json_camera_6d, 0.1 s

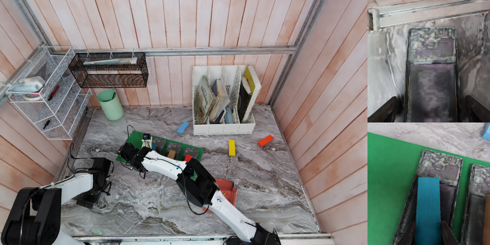R -164 165 970, 7 -1 100, 100 1 -7, 30. L -429 317 880, -55 45 71, 17 -77 62, 88. Camera 889, -2 -63 -78
{"right": {"position": [-0.164, 0.165, 0.970], "rotation": [0.010, -1.000, -0.009, 0.997, 0.011, -0.074], "gripper": 0.030}, "left": {"position": [-0.429, 0.317, 0.880], "rotation": [-0.819, -0.456, -0.348, 0.166, -0.769, 0.617], "gripper": 0.088}}

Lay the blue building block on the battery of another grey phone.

{"right": {"position": [-0.166, 0.168, 0.976], "rotation": [0.014, -1.000, -0.010, 0.997, 0.014, -0.075], "gripper": 0.015}, "left": {"position": [-0.429, 0.318, 0.885], "rotation": [-0.819, -0.461, -0.341, 0.174, -0.765, 0.620], "gripper": 0.090}}
